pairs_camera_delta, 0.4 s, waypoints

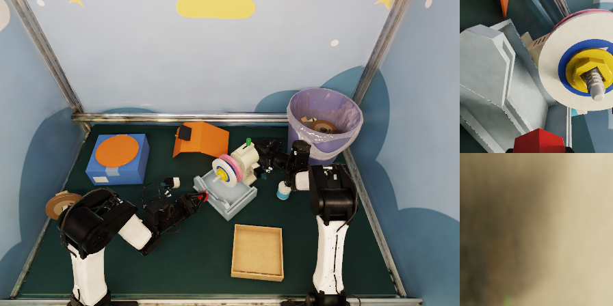R 106 -18 1026, -77 -40 49, -7 -71 -70, 51. L -101 154 930, 68 -38 63, 48 -42 -77, 32. Camera 882, 2 -64 -76

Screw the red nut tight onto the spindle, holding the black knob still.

R: position x=+0 y=+0 z=+0 rotation rx=-0.2 ry=-0.2 rz=-0.3 grip=-41 | L: position x=+19 y=-39 z=-22 rotation rx=+7.4 ry=+4.5 rz=-1.3 grip=-32
